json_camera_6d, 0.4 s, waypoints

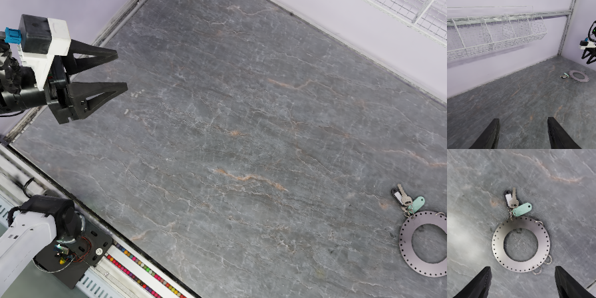R 459 171 606, -11 -14 98, 97 -23 7, 70. L -161 -112 482, 92 -25 29, 33 91 -26, 50. Camera 769, 0 -27 -96
{"right": {"position": [0.459, 0.171, 0.606], "rotation": [-0.215, -0.964, -0.159, 0.971, -0.229, 0.074], "gripper": 0.070}, "left": {"position": [-0.161, -0.112, 0.482], "rotation": [0.199, -0.340, -0.919, 0.331, 0.906, -0.264], "gripper": 0.050}}

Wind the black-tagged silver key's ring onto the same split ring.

{"done": true}
